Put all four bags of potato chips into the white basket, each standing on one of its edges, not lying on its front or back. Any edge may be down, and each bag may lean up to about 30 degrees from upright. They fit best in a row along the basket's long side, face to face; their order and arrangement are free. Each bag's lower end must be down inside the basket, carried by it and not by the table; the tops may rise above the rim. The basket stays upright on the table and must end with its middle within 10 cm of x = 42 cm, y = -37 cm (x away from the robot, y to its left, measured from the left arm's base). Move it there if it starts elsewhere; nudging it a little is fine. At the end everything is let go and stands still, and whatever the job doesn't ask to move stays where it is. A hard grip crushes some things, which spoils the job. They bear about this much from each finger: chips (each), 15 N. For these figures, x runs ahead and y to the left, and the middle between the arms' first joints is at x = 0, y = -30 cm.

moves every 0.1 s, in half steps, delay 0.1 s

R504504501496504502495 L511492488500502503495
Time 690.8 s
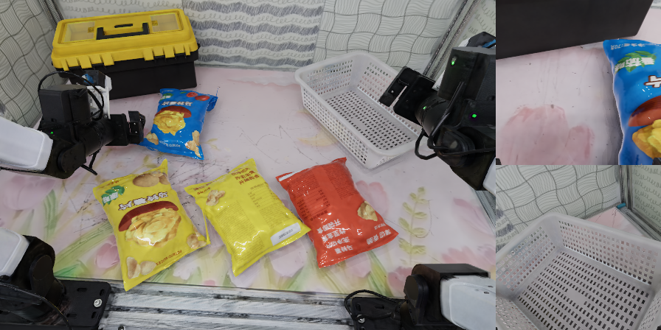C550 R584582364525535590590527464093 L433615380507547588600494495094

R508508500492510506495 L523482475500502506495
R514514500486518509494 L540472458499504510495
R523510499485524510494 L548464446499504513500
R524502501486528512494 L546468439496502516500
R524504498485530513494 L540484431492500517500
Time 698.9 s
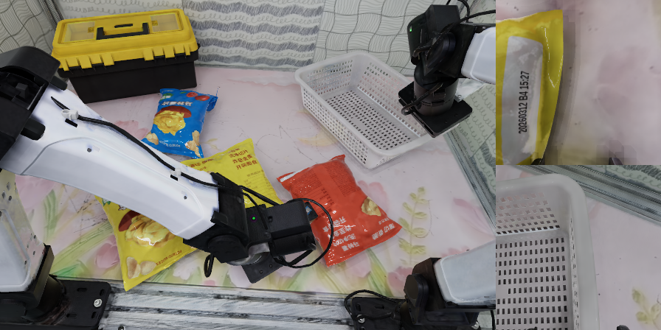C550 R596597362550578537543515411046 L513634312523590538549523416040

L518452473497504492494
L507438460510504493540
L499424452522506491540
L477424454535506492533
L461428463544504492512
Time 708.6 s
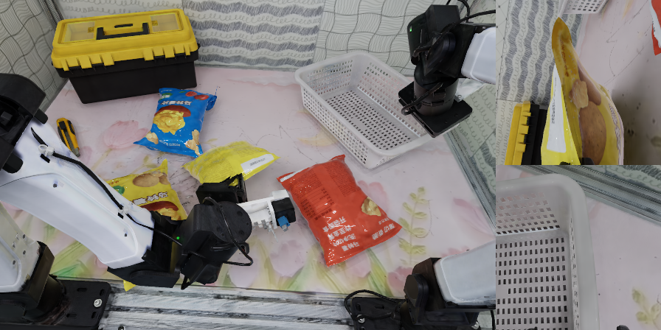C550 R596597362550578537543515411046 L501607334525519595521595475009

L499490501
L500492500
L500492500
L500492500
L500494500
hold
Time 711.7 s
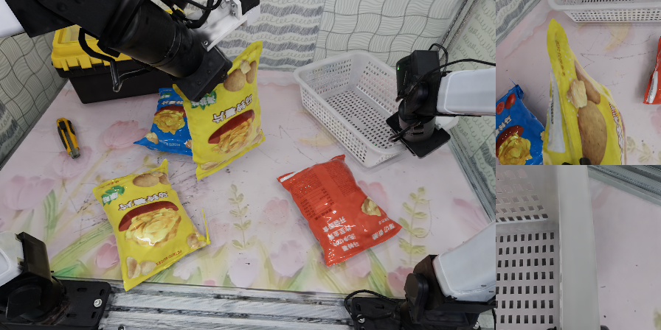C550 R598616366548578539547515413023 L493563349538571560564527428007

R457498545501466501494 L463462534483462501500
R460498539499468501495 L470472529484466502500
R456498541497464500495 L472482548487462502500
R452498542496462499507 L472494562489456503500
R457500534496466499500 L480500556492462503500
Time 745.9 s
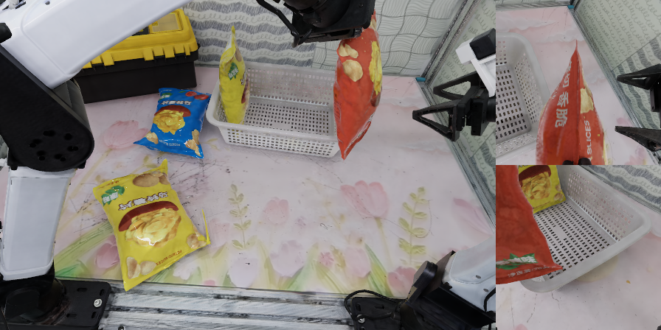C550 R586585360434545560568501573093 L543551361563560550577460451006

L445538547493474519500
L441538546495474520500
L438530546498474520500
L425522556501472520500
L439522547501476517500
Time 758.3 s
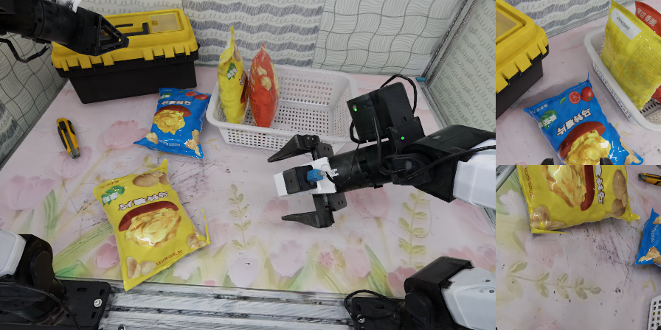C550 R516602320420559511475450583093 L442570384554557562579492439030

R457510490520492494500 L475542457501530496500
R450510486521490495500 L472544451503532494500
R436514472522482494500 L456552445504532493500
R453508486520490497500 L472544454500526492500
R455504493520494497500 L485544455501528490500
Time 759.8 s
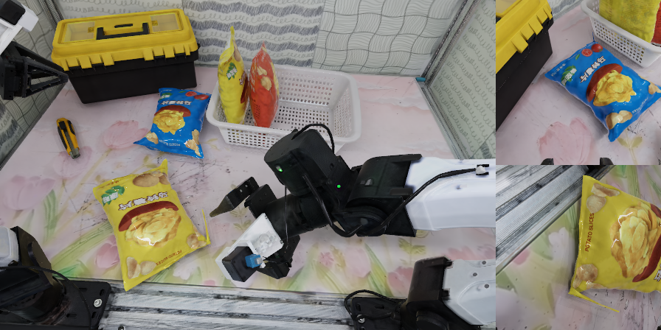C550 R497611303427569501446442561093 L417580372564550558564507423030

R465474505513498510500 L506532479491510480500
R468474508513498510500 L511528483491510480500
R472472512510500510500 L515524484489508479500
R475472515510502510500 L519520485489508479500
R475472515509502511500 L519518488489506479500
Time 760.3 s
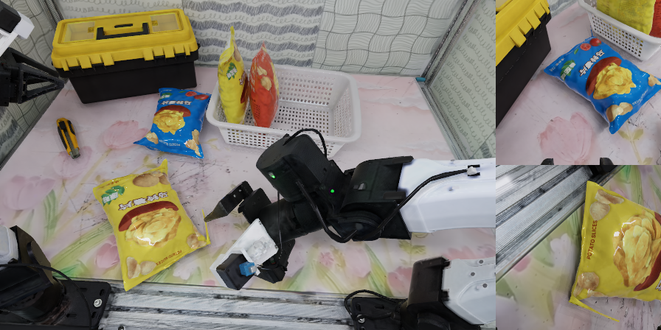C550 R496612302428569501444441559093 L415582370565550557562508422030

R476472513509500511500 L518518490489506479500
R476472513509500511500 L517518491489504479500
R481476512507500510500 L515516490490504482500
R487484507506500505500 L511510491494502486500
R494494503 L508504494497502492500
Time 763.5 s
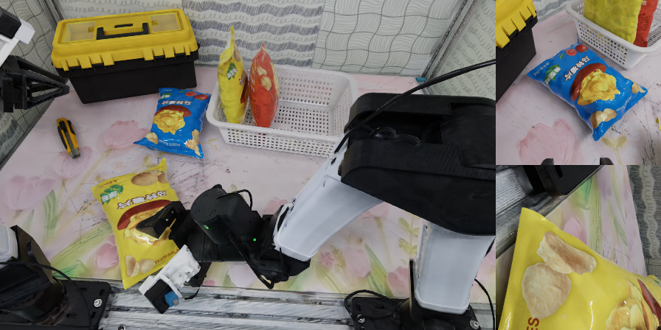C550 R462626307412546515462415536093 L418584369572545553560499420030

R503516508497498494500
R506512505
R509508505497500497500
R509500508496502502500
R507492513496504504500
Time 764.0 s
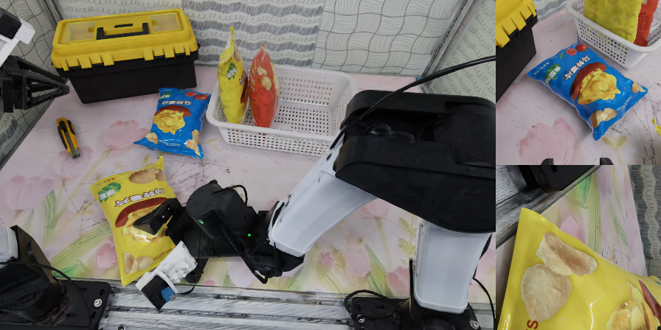C550 R461626309413547515461415535093 L418584369571546553560499420030

R508482515495506509495
R506470517495508511495
R505462518493508516494
R505454518495510520494
R505452521495510523494
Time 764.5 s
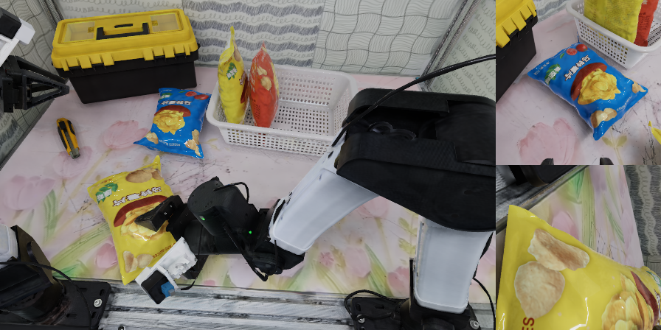C550 R461624310412545516464415537087 L418584369571546553560499420030

R506454520494512524494
R506458520494512521494
R506460520494512521494
R506464520495512520494
R508468518495512520494
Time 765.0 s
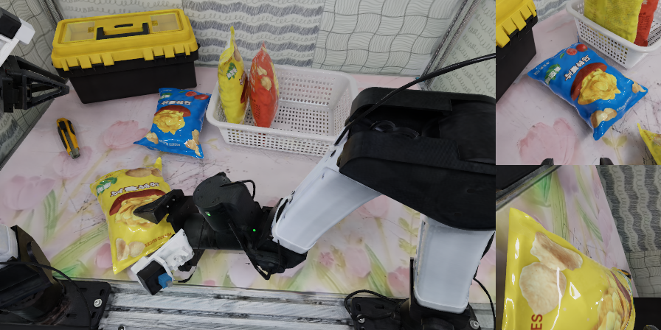C550 R460619312408536518474412540076 L418584369571546553560499420030

R510478515495510514494
R512486514496508510494
R513494510496506504494
R513498510496506504494
R516500509494506503494
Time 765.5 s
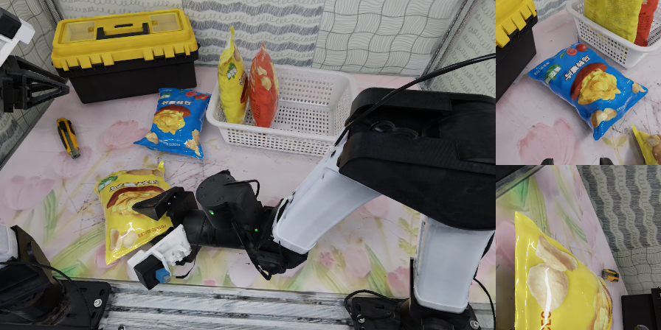C550 R459615313407530520480411541066 L418584369571546553560499420030

R514500508494506503494
R512500508497504503494
R504494507500504503494
R502492504500502503494
R501496501500502500494
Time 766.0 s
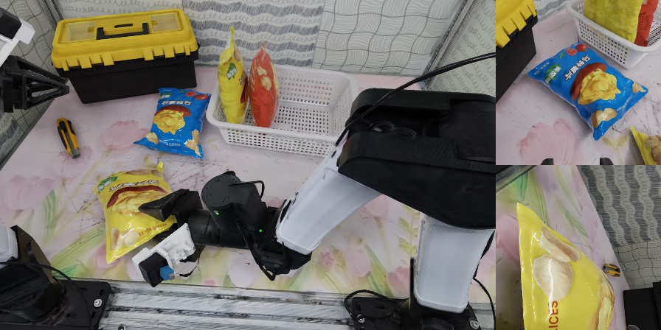C550 R461616314407530522482411543056 L418584369571546553560499420030

R500496500501500501494
R500494500501500501494
R500494500501500501494
R500494500501500501494
R499494499501500501494
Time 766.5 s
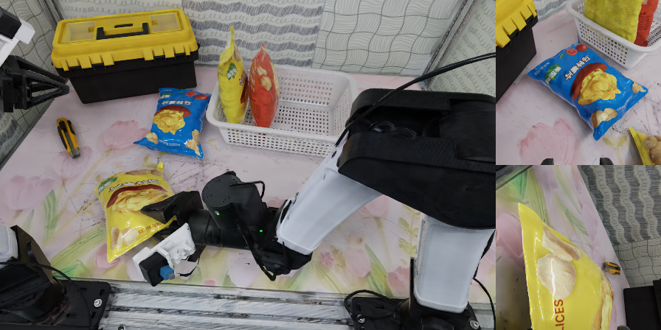C550 R461616314407530522482412543046 L418584369571546553560499420030

R499496499500498500494
R499498499500498500494
R500500500500498500494
R500502500500500500494
R500502500500500500494
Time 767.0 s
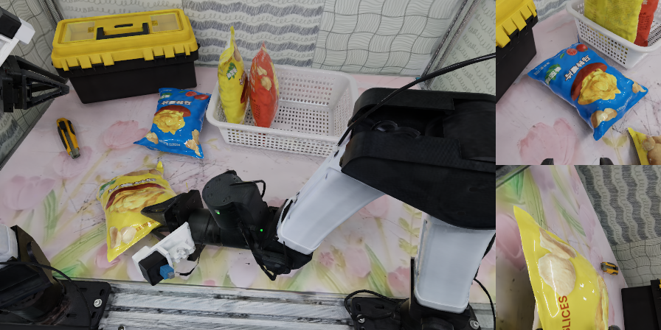C550 R461615314407529523483411543035 L418584369571546553560499420030

R499502499500500500494
R500502500500500500494
hold
hold
hold
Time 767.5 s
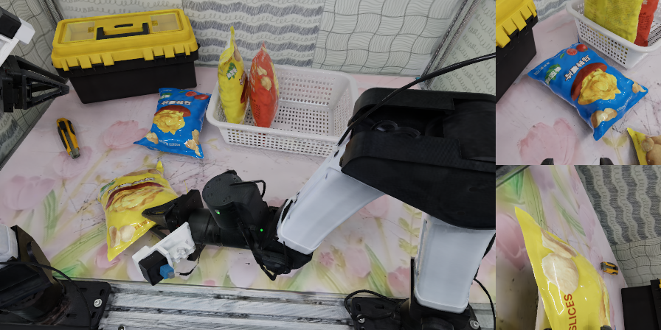C550 R461615314407529523483411543027 L418584369571546553560499420030

hold
R500502500500500500495
R499502499500500500495
R499502499499500499495
R497502500500500497495
R499502501500500497495
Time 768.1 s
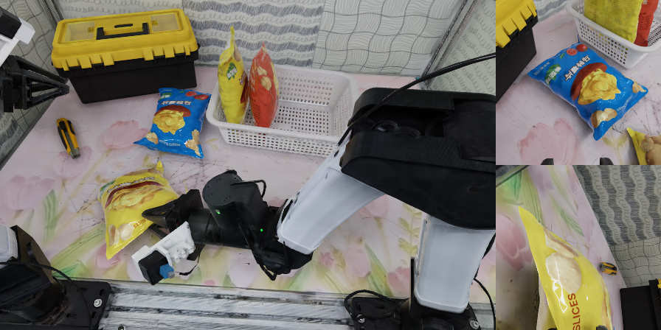C550 R461615314407528523483411543021 L418584369571546553560499420030

R499500501500500497495
R499500501500500497495
R497500500499500499495
R496498502499500499495
R496498502499500499495
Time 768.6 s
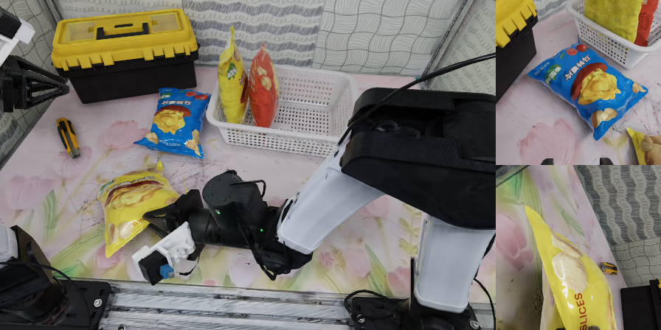C550 R461615314407529523483411543012 L418584369571546553560499420030

R496496502500500500495
R496494502
R496492502
R496494502
R497494500
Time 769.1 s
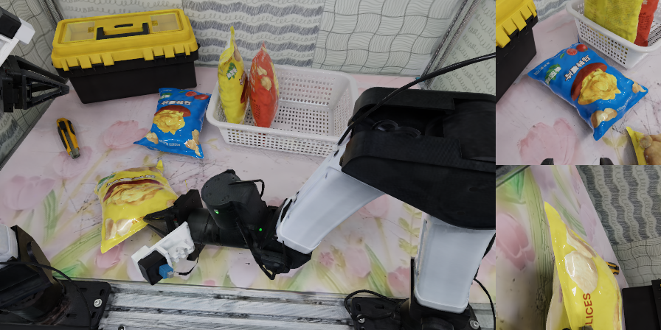C550 R461615314407530523482411543006 L418584369571546553560499420030

R499494501
R500496500
R500496500
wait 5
R499490501494500497500
R497482503491500495500
R495464506478500485500
R495452509467498480500
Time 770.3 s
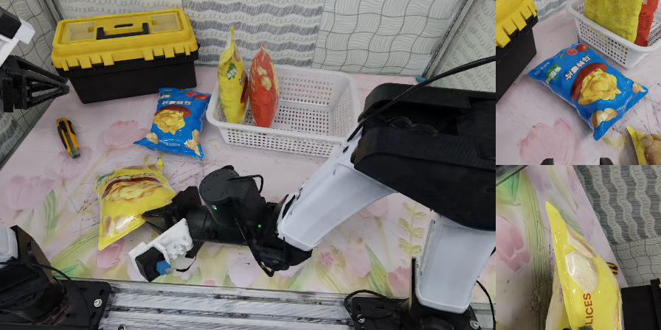C550 R460612315407530523482412545006 L418584369571546553560499420030

R496452507457498470500
R501464501449496463500
R507488493442494454500
R512502490438494450500
R518506487436494448500
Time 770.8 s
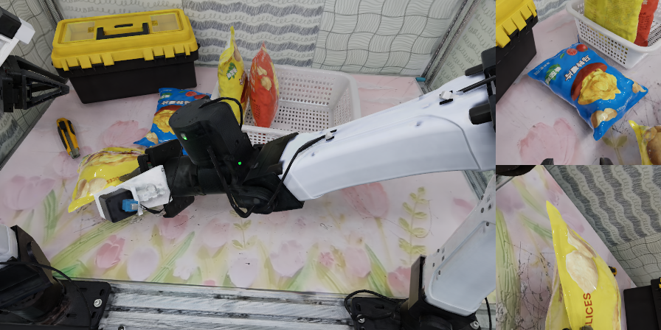C550 R456593320410541516477425562005 L418584369571546553560499420030

R519502485438494450500
R519504482438494450500
R518516481435492447500
R519528480433492445500
R522530477430492445500
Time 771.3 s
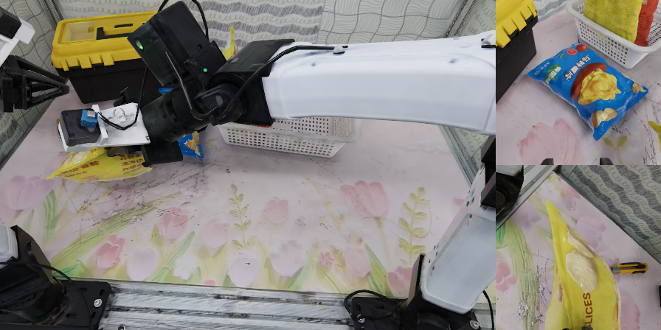C550 R454579323419559501465450579005 L418584369571546553560499420030

R525518474432494447500
R525504471431494448500
R535494475435500452500
R546492480439508457500
R568500492449522460500
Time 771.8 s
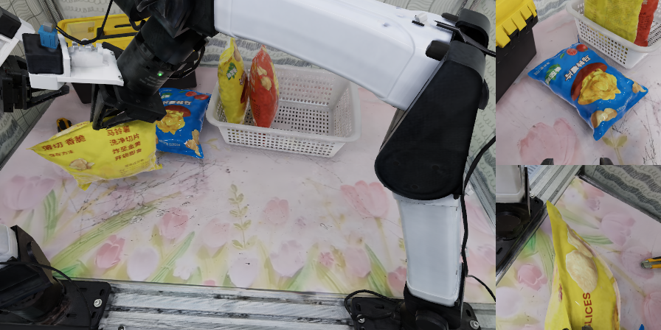C550 R452569327430570483460481589005 L418584369571546553560499420030

R577504503456534465500
R581506513465544470500
R580492523475550477500
R561486514484536485500
R556480514490534490500
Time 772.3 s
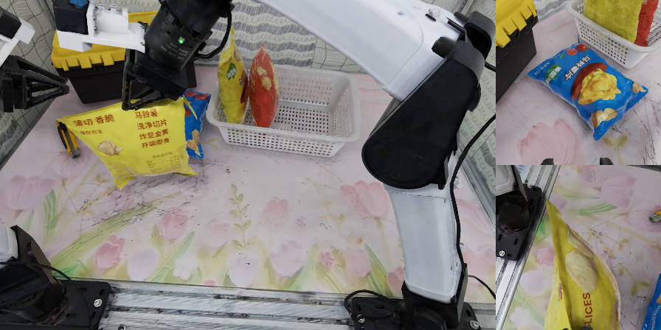C550 R463565332435575487481500598005 L418584369571546553560499420030

R549492516490534490500
R549504518490534488500
R534506513493524490500
R530504515493522493500
R526506511493520493500
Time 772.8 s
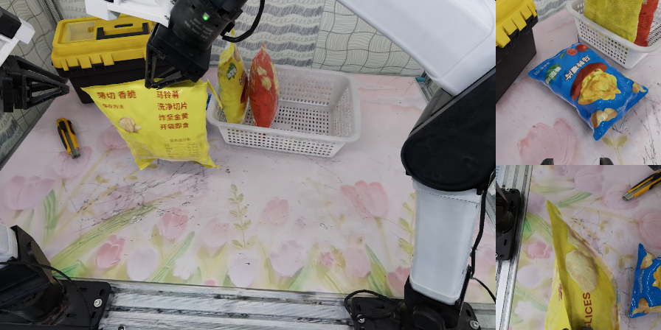C550 R471560336435576498500502600005 L418584369571546553560499420030

R526508511493518493500
R524506509494516495500
R523506508494514495500
R521506506494514495500
R520506505494512495500
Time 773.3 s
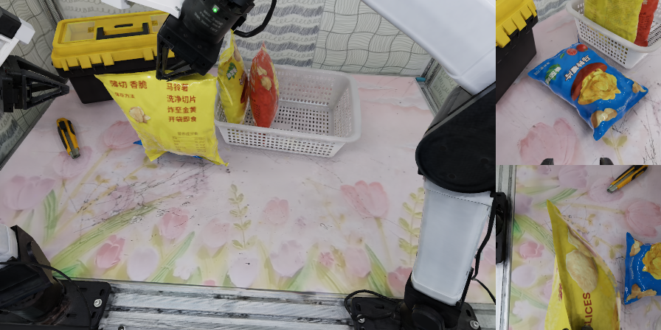C550 R474558339436577505511503599005 L418584369571546553560499420030

R521508504496512493500
R516510501494508495500
R513512498494504495500
R510514495494502495500
R508516494494502495500
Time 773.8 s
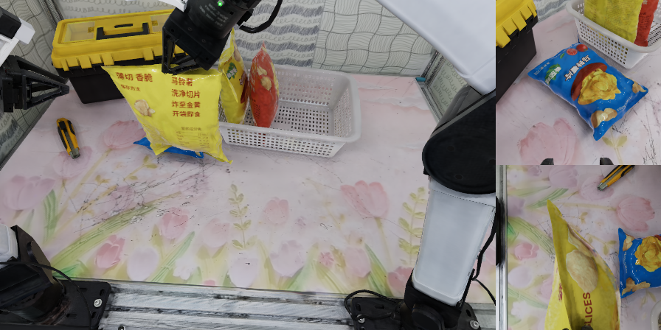C550 R476557340436577508516502599005 L418584369571546553560499420031

R508516494494500495500
R507516493494500495500
R505512494
R505510494
R504508496
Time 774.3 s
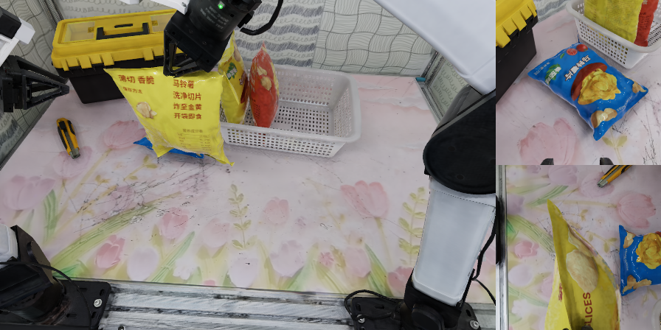C550 R477558340437578508517503599005 L418584369571546553560499420031

R504506496
R503504497
hold
hold
hold
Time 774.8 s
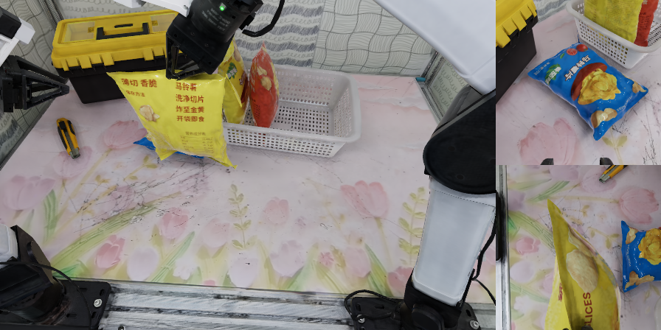C550 R477559339439579507517504598005 L418584369571546553560499420031

R520490514500516500500
R542482528501534499500
R563472541504548498500
R574464547507554498500
R575464549508558500500
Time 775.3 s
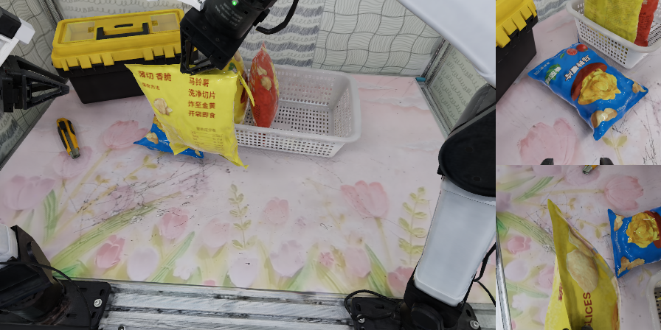C550 R484557342441580515531505595005 L418584369571546553560499420031

R574472550507558498500
R575480552506560497500
R575482554506560497500
R579484553504562496500
R582486550505562494500
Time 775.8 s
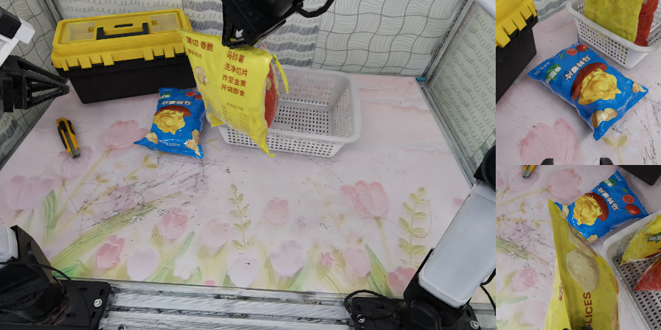C550 R498552351451579536562502579005 L418584369571546553560499420031

R584488548505560494500
R585486550507560496500
R585488553507562496500
R582490556507562496500
R578492563510562495500
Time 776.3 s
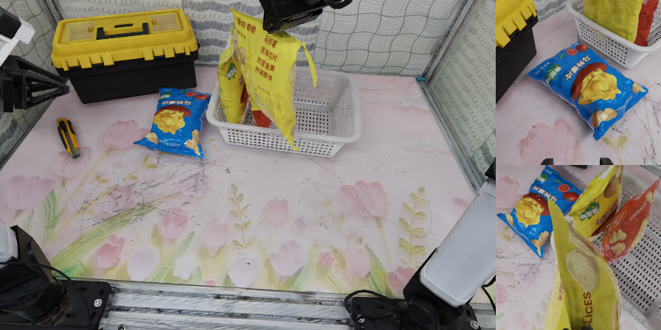C550 R513551359469580551585500552005 L418584369571546553560499420031

R573492571513562498500
R565496583514560500500
R557502595516560501500
R536502578514544500500
R531500581517542499500
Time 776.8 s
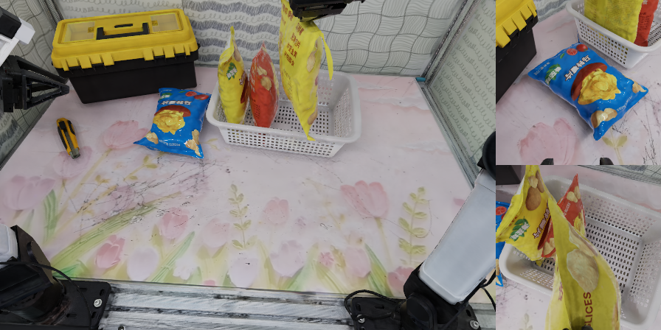C550 R526552370490579561598498519005 L418584369571546553560499420031

R528496581518540501500
R525492578521538501500
R525496576520536499500
R522496567518532501500
R519494562518528501500
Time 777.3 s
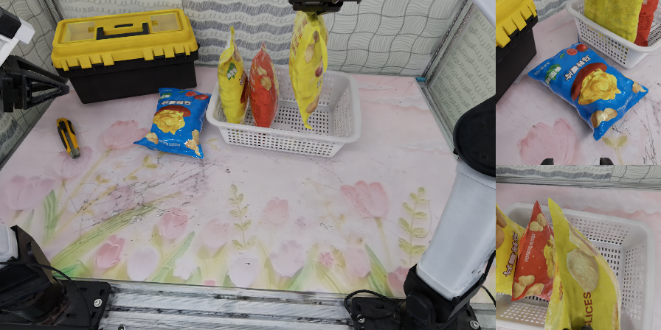C550 R531553381502576565600498499005 L418584369571546553560499420031

R519492556517526499500
R514492549516522498500
R511492544516518498500
R511494541513518498500
R512496539513518498500
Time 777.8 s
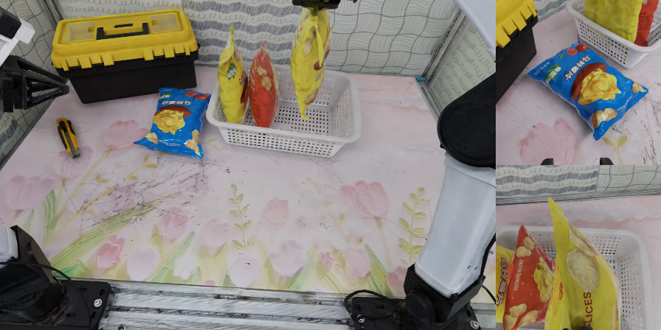C550 R533554387508573568599500488005 L418584369571546553560499420031

R511498541511518497500
R511500538511516497500
R508496532511512497500
R508494527510510495500
R505494524510508495500
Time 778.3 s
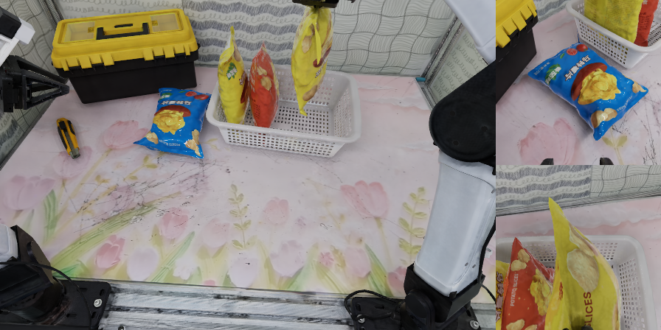C550 R534554390511571569598501482005 L418584369571546553560499420031

R505496524508508494500
R504496523508508494500
R504496523507506496500
R502496518506506497500
R502496513504504498500
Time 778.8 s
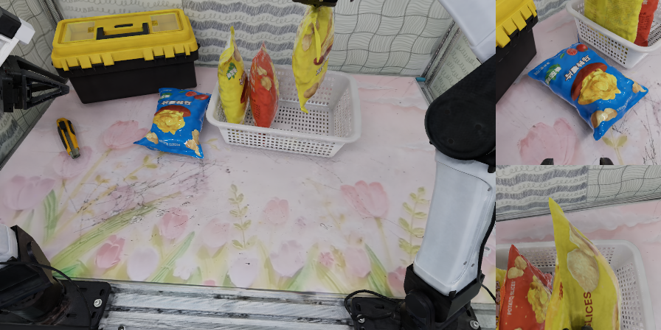C550 R535554391514570570598500480005 L418584369571546553560499420031

R503494506
hold
hold
hold
hold
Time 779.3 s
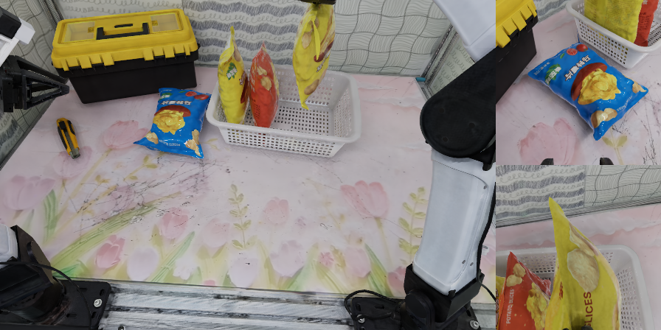C550 R535553393516568571598500479005 L418584369571546553560499420031

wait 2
R500510500499498501500
R502518504496500504500
R502540510492500506500
R500556511486498509500
R495578514485496508500
R489588514485496508500
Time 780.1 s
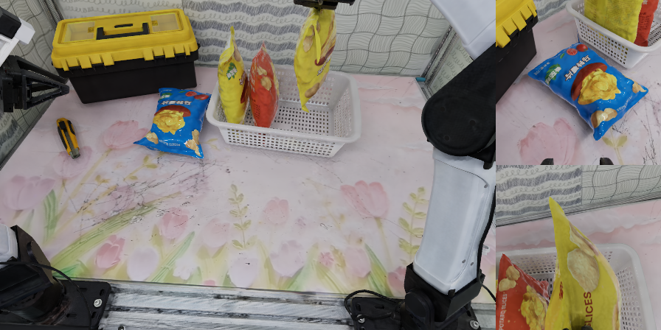C550 R537558395516570569597501477005 L418584369571546553560499420031

R483590515487496505500
R482580516490496505500
R484572517493496504500
R486570517493496504500
R489554512493496504500
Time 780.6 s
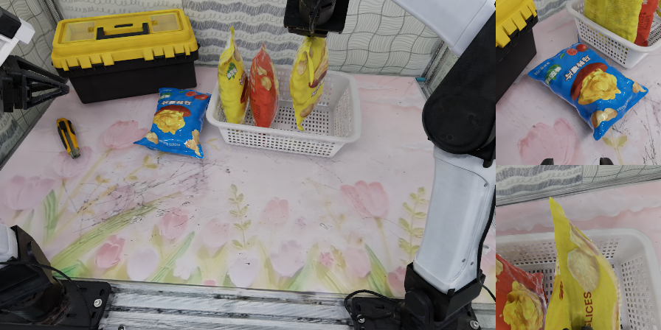C550 R536572397516575564597500477005 L418584369571546553560499420031

R490550507493496504500
R490546505494496503500
R492542500493496502500
R492540500493496502500
R493538499494496503500
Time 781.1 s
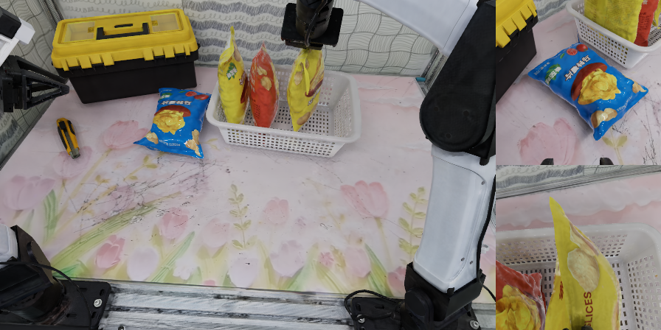C550 R536579399515576563597500477005 L418584369571546553560499420031

R494542497493496502500
R494542495493496502500
R493534496494496503500
R493532496494496503500
R494528495496496502500
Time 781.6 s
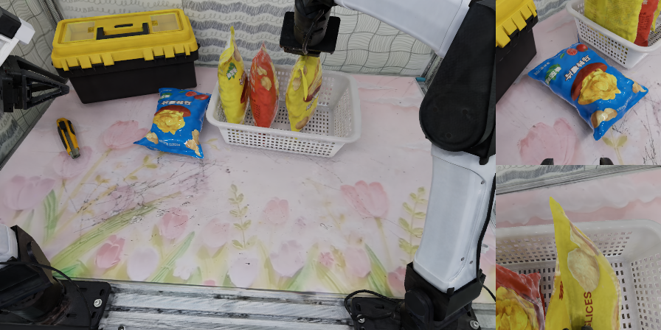C550 R536583400515577562597500477005 L418584369571546553560499420031

R496526493496496502500
R496524493494496500500
R496516493496496502500
R496512493496496502500
R496512493496496502500
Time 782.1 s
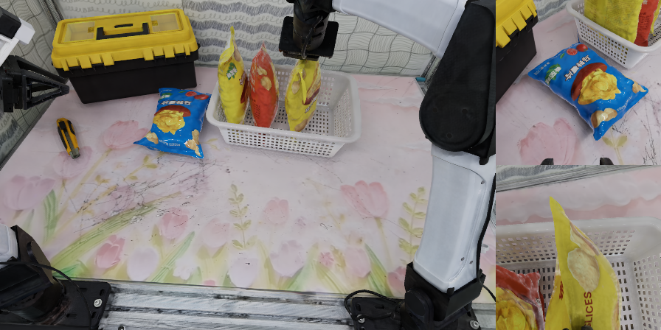C550 R536585400515577562597500477005 L418584369571546553560499420031

R495514490494496500526
R497512492494496500526
R498508493496498502515
R498506493
R500504494
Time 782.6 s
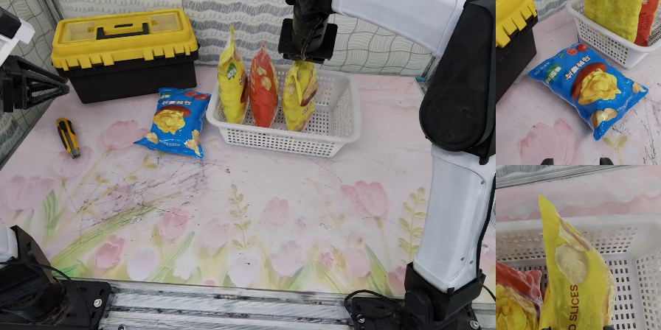C550 R535587400514578561597501478030 L418584369571546553560499420031

R501500496
hold
hold
hold
hold
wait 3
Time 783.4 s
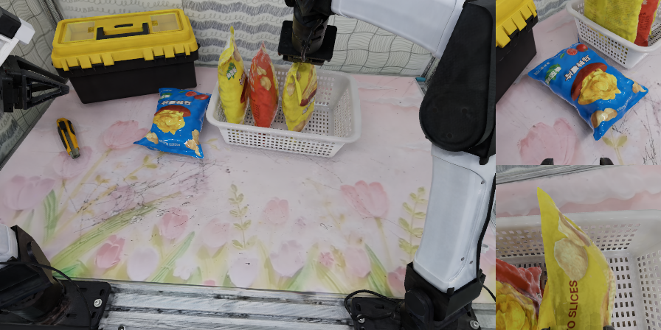C550 R535587399513578561598500478030 L418584369571546553560499420031

hold
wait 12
R500500500500500500508
R500500500500500500508
R499500501500500500505
hold
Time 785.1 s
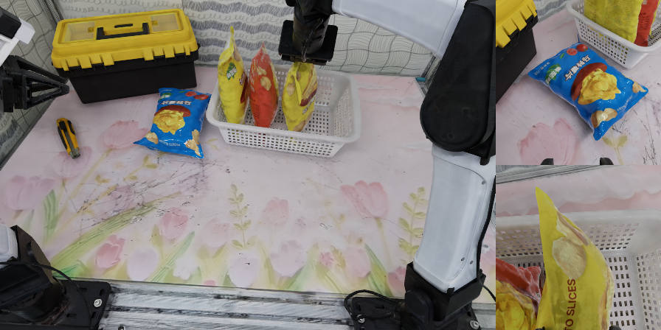C550 R535587399513578561598500478037 L418584369571546553560499420031

hold
hold
R499500501500500500505
R499500501500500500505
hold
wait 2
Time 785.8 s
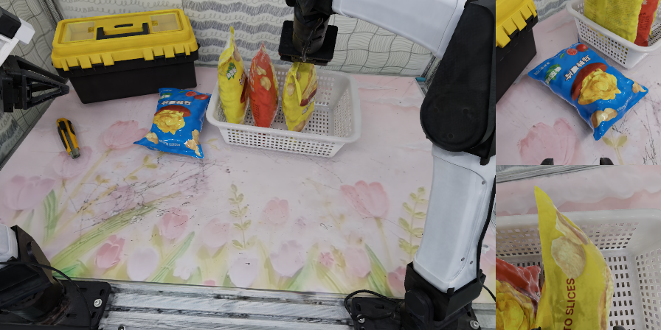C550 R535587399513579560598500478042 L418584369571546553560499420031

hold
hold
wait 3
R500490497
R498480496
R494456489501498499500
